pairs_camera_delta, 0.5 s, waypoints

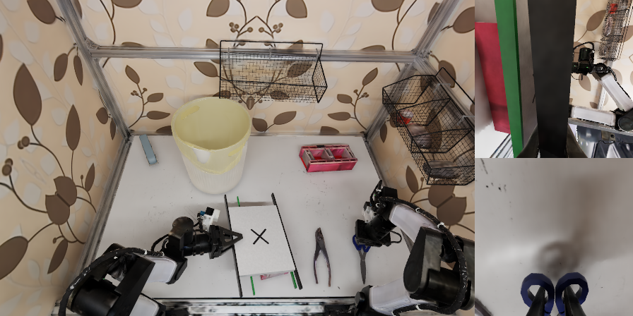R 434 290 906, -2 61 79, 97 20 -14, 18. L 1 249 808, 95 -5 30, 19 -68 -71, 16. Camera 921, 2 -61 -79

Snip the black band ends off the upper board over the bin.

R: position x=+0 y=-6 z=-11 rotation rx=-0.4 ry=+0.0 rz=+0.0 grip=-18 | L: position x=+4 y=-9 z=-7 rotation rx=+2.8 ry=+1.3 rz=-1.0 grip=-16
